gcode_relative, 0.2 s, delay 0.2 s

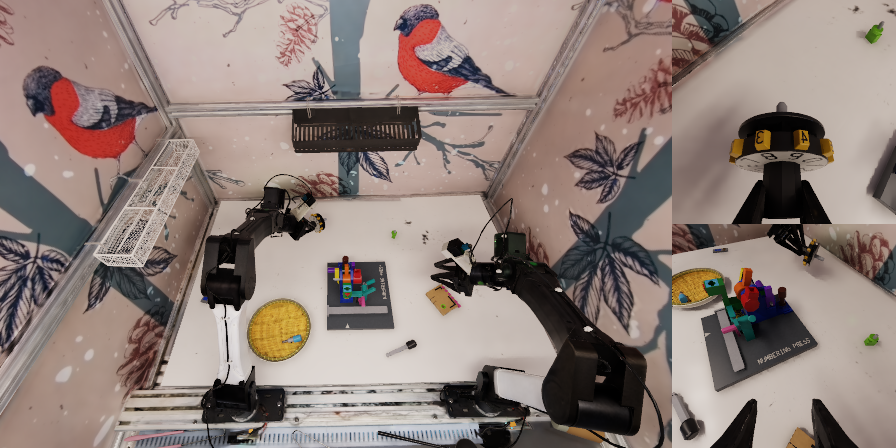R 284 -212 182, 38 77 -52, 89 -45 -1, 35. L 524 157 96, 43 -59 -69, -79 -61 4, 24. Camera -119 63 883, 64 0 -77, -2 -100 -1

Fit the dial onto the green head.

T1 G91 G1 X0.0 Y0.0 Z0.0 A0.0 B0.0 C0.0 S35.3
T2 G91 G1 X-24.3 Y5.1 Z6.3 A4.3 B4.8 C5.0 S0.0
